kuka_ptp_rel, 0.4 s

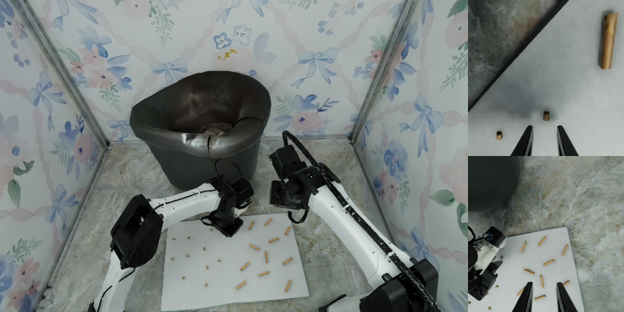R joints 25 80 79 -65 7 31, 296 -188 209, 40 6 -92, -11 -99 -12, 24. L joints -48 127 100 -63 -1 -9, 284 -10 29, 1 1 -100, -64 -76 -1, 24. Camera -115 -73 876, 66 3 -75, 0 -100 -4

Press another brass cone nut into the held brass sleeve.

R: PTP_REL {A1 -3.33, A2 4.46, A3 -5.76, A4 2.76, A5 -2.00, A6 4.81}
R: GRIP(24.9)
L: PTP_REL {A1 -0.07, A2 0.50, A3 -1.22, A4 1.77, A5 -0.02, A6 -0.07}
L: GRIP(24.6)
